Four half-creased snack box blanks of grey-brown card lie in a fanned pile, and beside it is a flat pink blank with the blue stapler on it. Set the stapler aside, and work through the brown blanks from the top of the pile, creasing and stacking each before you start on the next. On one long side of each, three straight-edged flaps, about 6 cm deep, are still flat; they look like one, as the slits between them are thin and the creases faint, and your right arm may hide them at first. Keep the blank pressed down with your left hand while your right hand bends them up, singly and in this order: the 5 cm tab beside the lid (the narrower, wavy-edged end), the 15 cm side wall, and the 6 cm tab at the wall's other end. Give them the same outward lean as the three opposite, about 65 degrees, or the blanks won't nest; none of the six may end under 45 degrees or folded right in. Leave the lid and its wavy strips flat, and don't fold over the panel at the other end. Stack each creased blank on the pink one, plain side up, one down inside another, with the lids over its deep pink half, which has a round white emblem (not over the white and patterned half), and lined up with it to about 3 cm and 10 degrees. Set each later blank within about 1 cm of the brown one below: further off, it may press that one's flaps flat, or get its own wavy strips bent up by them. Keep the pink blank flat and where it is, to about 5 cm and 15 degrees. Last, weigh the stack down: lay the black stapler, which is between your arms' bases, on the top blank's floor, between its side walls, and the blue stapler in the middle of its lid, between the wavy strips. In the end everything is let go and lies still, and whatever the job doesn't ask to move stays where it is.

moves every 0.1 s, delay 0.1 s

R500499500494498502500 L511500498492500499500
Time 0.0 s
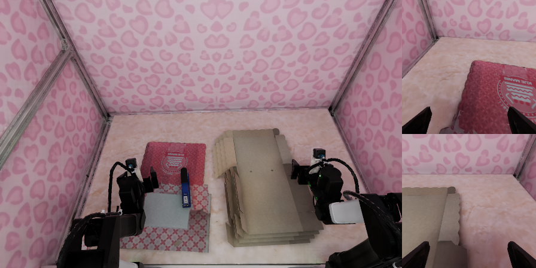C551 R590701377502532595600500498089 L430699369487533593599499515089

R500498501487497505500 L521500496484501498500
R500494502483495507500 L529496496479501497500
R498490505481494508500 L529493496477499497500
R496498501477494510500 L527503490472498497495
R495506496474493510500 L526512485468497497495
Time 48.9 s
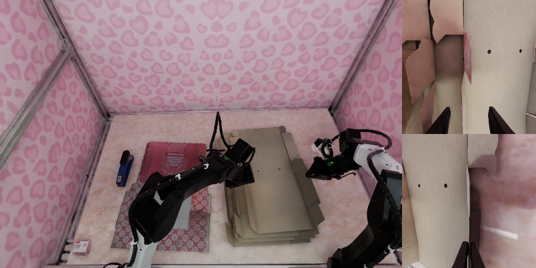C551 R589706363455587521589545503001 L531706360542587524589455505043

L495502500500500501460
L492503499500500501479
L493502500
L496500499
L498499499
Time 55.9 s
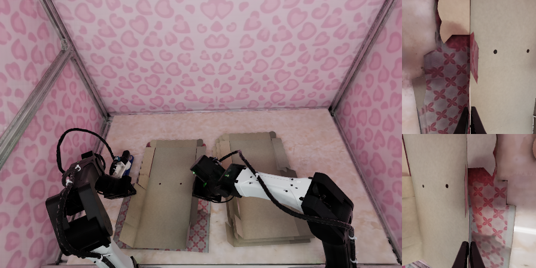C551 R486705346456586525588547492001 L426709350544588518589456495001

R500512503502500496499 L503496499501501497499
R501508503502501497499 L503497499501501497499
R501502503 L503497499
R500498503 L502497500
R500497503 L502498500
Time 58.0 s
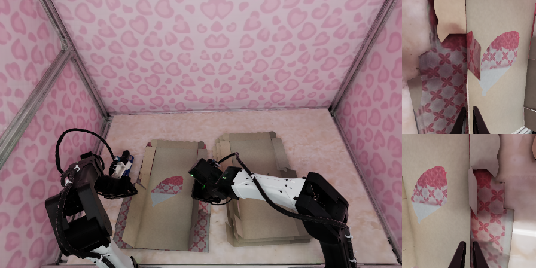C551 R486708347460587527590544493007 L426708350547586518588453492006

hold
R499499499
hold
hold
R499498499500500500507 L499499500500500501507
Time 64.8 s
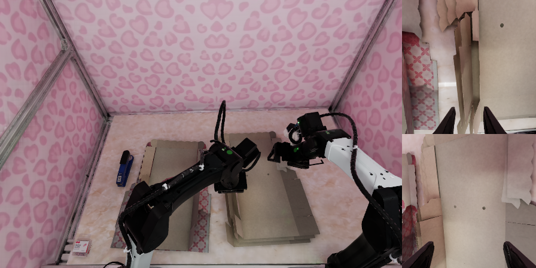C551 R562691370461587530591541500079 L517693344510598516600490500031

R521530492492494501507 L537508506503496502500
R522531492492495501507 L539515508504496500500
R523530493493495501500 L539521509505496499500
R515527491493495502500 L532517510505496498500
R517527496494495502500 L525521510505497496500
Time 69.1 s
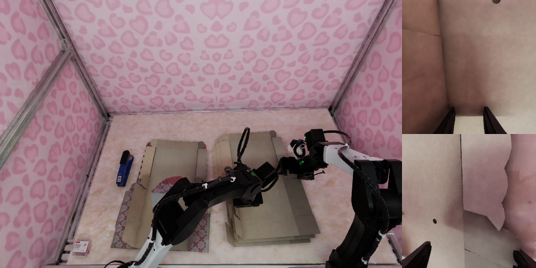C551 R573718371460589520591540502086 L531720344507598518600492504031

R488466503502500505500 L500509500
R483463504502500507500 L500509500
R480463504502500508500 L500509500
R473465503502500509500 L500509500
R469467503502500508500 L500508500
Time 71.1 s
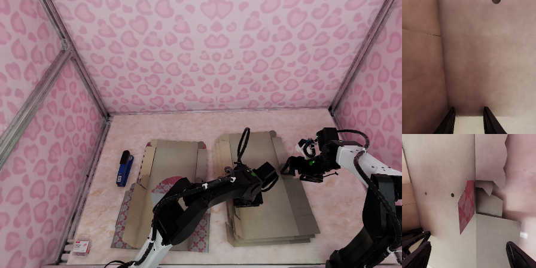C551 R574706363454587519588547500086 L531721344507598519600492504031

R525503479506498493500 L500509500
R524505481508497492500 L500508500
R520505484507498492500 L500509500
R513508493508498493500 L500508500
R504511500509498494500 L500509500
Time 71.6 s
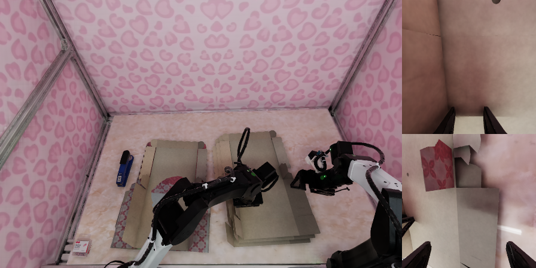C551 R582709352457588520590544501086 L531721344507598519600492504031

R501513501508499495500 L500509500
R501510502506499496500 L500508500
R501505506505500496500 L500509500
R502504506503501497500 L500509500
R502505503502501497500 L500508500
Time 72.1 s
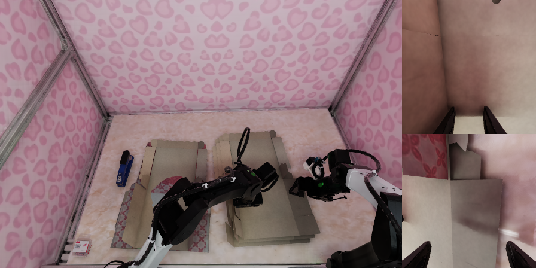C551 R581715349458588522591542504086 L531721344507598519600492504031

R502506501500501497500 L500509500
R502507500 L500509500
R501507500499501497500 L500508500
R503507501 L500509500
R504505502 L500509500
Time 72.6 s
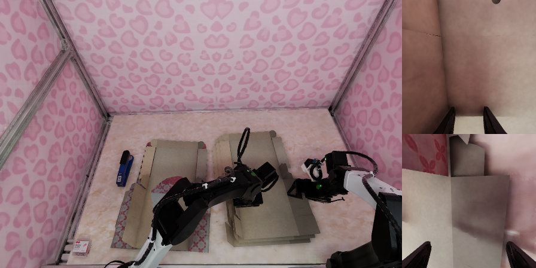C551 R580716348458588521590542504086 L531721344507598519600492504031

R505505503 L500509500
R505504503 L500508500
R505504502 L500509500
R505504502 L500509500
R504503502 L500509500
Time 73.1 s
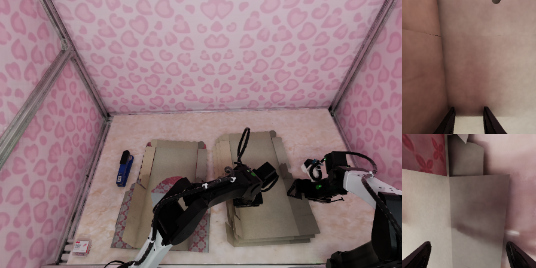C551 R580717348459588521591542503086 L531721344507598519600492504031

R503502502 L500509500
R501501501 L500509500
L500509500
L500509500
L500509500
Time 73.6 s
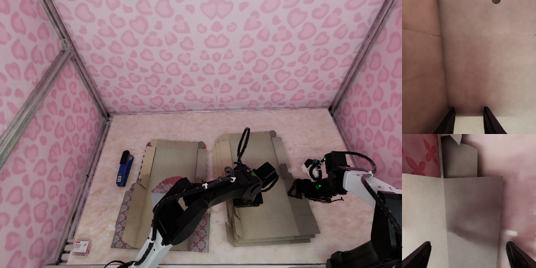C551 R581718348461589522592540503086 L531721344507598519600492504031

L500509500
R496499500 L500509500
R491498500 L500508500
R487499499 L500509500
R486499499 L500509500
R490496500 L500508500
R494492503 L500508500
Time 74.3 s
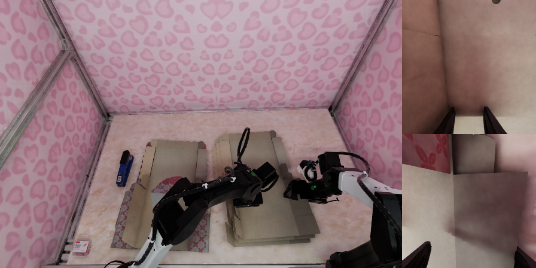C551 R577719347461590519592540503086 L531721344507598519600492504031

R495485503502501502500 L500508500
R495479502502500504500 L500509500
R490471502502500506500 L500509500
R486464502502499508500 L500508500
R480461502502499510500 L500508500
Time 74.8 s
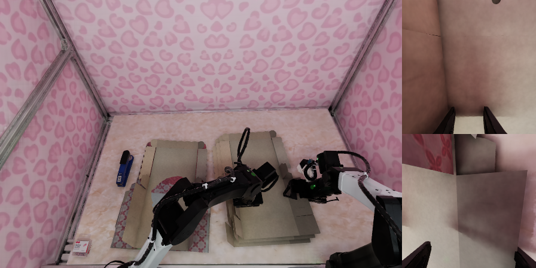C551 R576716347462590520592539502086 L531721344507598519600492504031

R476461502501499511500 L500509500
R473465501501499511500 L500508500
R472469501501499511500 L500509500
R478474500501500508500 L500508500
R483477502502500506500 L500508500
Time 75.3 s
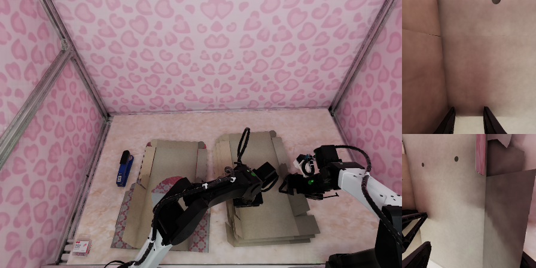C551 R569708347455587519589545502086 L531721344507598519600492504031

R489480504502501505500 L500509500
R492482505503500505500 L500509500
R494484505503500504500 L500508500
R495485505503500504500 L500509500
R508487497501500503500 L500509500
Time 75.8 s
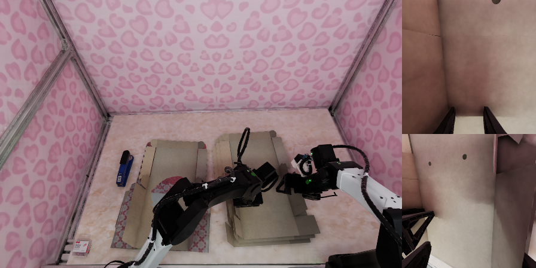C551 R567706347454587519589546501086 L531721344507598519600492504031

R521488490499499503500 L500509500
R523490489 L500508500
R524494480500497500500 L500508500
R521496473502496499500 L500509500
R517497472502495499500 L500509500
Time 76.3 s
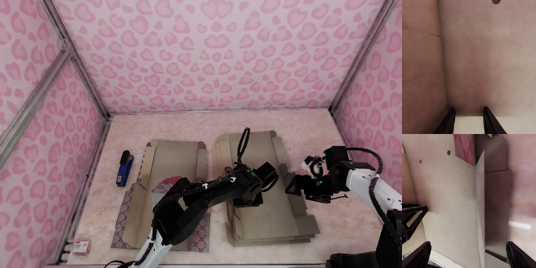C551 R575705343454587518588547497086 L531721344507598519600492504031

R517505465500496498500 L500508500
R516510461499495497500 L500509500
R513510464499496497500 L500508500
R513511464502496496500 L500509500
R513512465503496494500 L500509500
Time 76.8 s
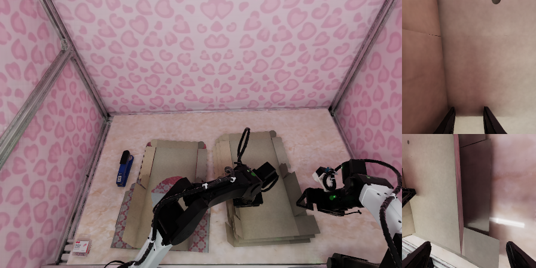C551 R582706333456588520589545499086 L531721344507598519600492504031

R511512470502497495500 L500509500
R504516481504496495500 L500509500
R498520489505496496500 L500509500
R497520493504497497500 L500509500
R498515496502498498500 L500509500
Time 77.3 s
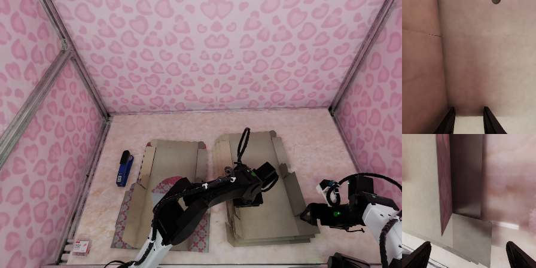C551 R584711323460588524591541503086 L531721344507598519600492504031

R499512499 L500508500
R499512497499499499500 L500509500
R498513494 L500509500
R498512494497500500500 L500508500
R498512494497500500500 L500509500
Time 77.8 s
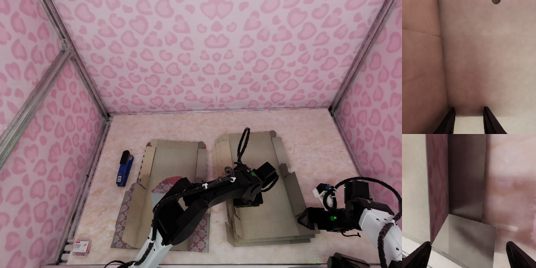C551 R583715323460588525591540505086 L531721344507598519600492504031

R498511494496501500500 L500509500
R499510494497501500500 L500508500
R500508495 L500508500
R500506496 L500508500
R501505497 L500509500
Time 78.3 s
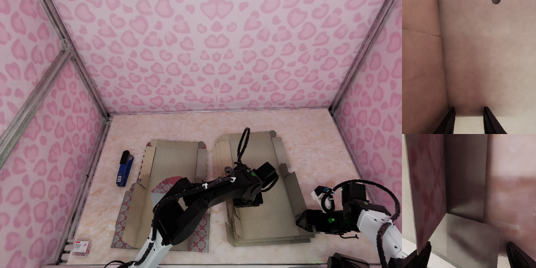C551 R582718321459588523591541504086 L531721344507598519600492504031

R501505497 L500509500
R501505496 L500509500
R501504496 L500509500
R501502498 L500509500
L500509500
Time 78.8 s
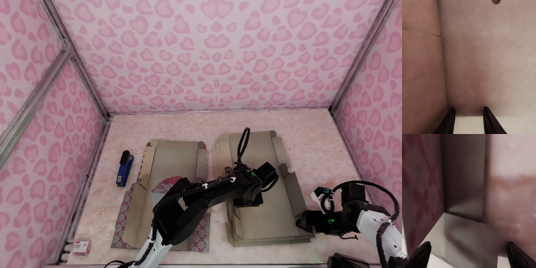C551 R582718321459589522591541503086 L531721344507598519600492504031

L500509500
R495499499 L500508500
R490497499 L500508500
R486497498 L500508500
R486497499 L500508500
R490496500 L500509500
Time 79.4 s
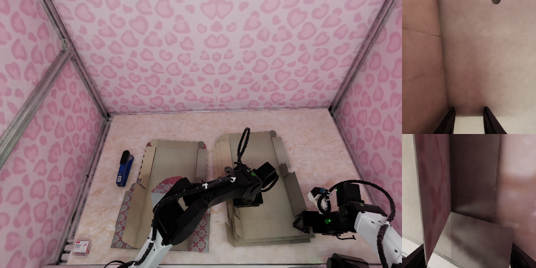C551 R579718320460589521591540505086 L531721344507598519600492504031

R493494502 L500508500
R496489503500502501500 L500509500
R497485503501501502500 L500509500
R493476503501501504500 L500509500
R489467505502500506500 L500508500
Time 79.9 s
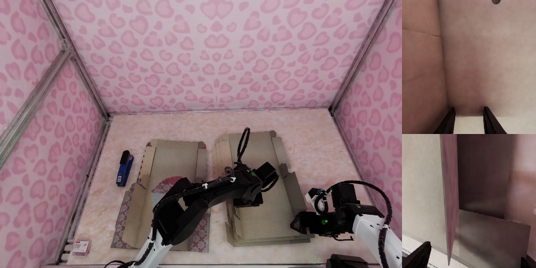C551 R576717319460589520591541503086 L531721344507598519600492504031

R483464505502500507500 L500509500
R478464503501500509500 L500509500
R474469501501500509500 L500509500
R473472500500500510500 L500509500
R478478501500501508500 L500509500
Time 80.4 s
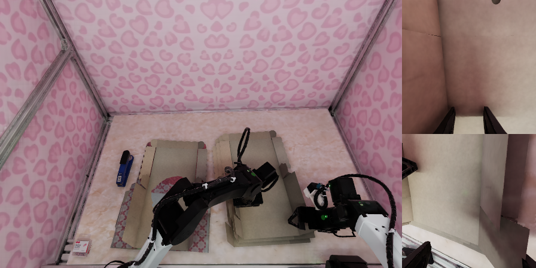C551 R572708320457588521590544504086 L531721344507598519600492504031

R483480503500502507500 L500508500
R489483504501502505500 L500509500
R492485504502501505500 L500509500
R493486505503500504500 L500509500
R494486505503499504500 L500509500
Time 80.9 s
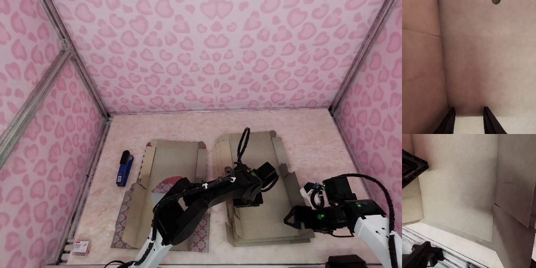C551 R568706319454587519589546501086 L531721344507598519600492504031

R494487505503499504500 L500509500
R494487505504499504500 L500509500
R495488505503499503500 L500509500
R496492503502499502500 L500509500
R497496502 L500509500
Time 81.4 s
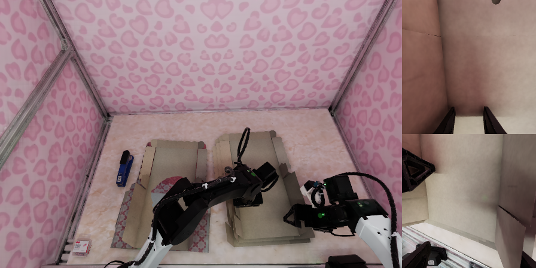C551 R567704320452585521587548502086 L531721344507598519600492504031

L500508500
L500509500
L500509500
L500509500
R515499499 L500504500
R530499497 L500499500
R528498497
